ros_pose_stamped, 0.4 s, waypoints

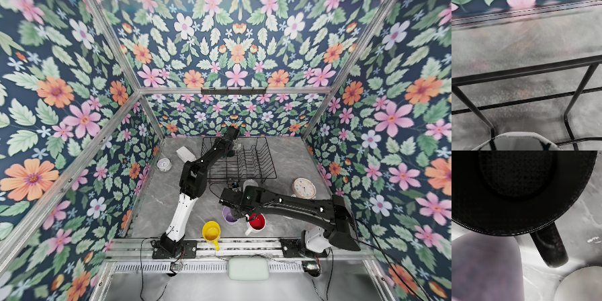R 143 -3 113, 18 5 -98, 26 -97 0, 5. L 573 24 113, 68 -14 -72, -17 -99 3, 93. Camera -48 64 801, 63 0 -77, -1 -100 0
right_pose: {position: {x: 0.1427, y: -0.0033, z: 0.1132}, orientation: {x: -0.987, y: -0.130, z: -0.091, w: 0.014}}
right_gripper: {position: 0.0052}
left_pose: {position: {x: 0.5726, y: 0.0244, z: 0.1131}, orientation: {x: 0.923, y: -0.073, z: 0.374, w: 0.044}}
left_gripper: {position: 0.0931}

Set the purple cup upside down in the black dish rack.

right_pose: {position: {x: 0.1285, y: -0.0153, z: 0.1721}, orientation: {x: -0.987, y: -0.129, z: -0.097, w: 0.023}}
right_gripper: {position: 0.0000}
left_pose: {position: {x: 0.5411, y: 0.0318, z: 0.1494}, orientation: {x: 0.936, y: -0.075, z: 0.342, w: 0.039}}
left_gripper: {position: 0.0941}
